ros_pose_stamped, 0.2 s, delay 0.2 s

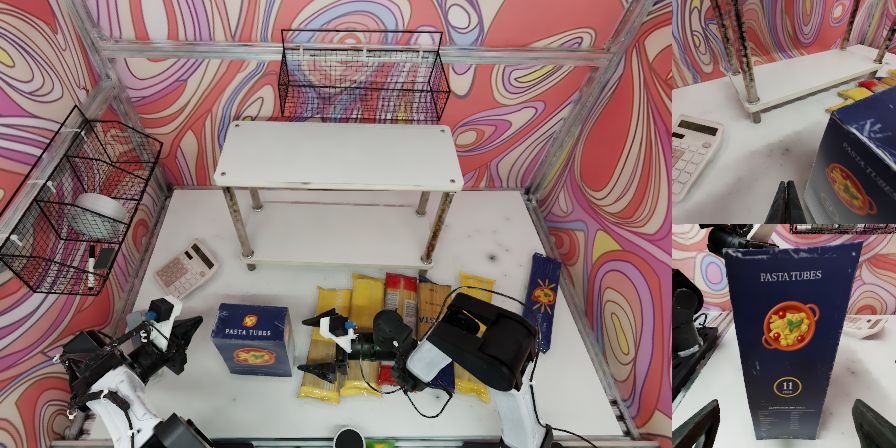R 201 107 102, 4 100 -7, 100 -4 0, 93. L 225 325 159, 80 -51 -32, -54 -84 0, 0. Camera -115 51 891, 63 -1 -78, 0 -100 1
right_pose: {position: {x: 0.2007, y: 0.1066, z: 0.1021}, orientation: {x: -0.530, y: -0.506, z: -0.491, w: 0.472}}
right_gripper: {position: 0.0928}
left_pose: {position: {x: 0.2250, y: 0.3255, z: 0.1586}, orientation: {x: 0.780, y: -0.228, z: 0.560, w: 0.163}}
left_gripper: {position: 0.0000}

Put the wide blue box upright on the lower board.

right_pose: {position: {x: 0.2087, y: 0.1470, z: 0.1005}, orientation: {x: -0.541, y: -0.503, z: -0.489, w: 0.465}}
right_gripper: {position: 0.0938}
left_pose: {position: {x: 0.2249, y: 0.3254, z: 0.1586}, orientation: {x: 0.780, y: -0.228, z: 0.560, w: 0.162}}
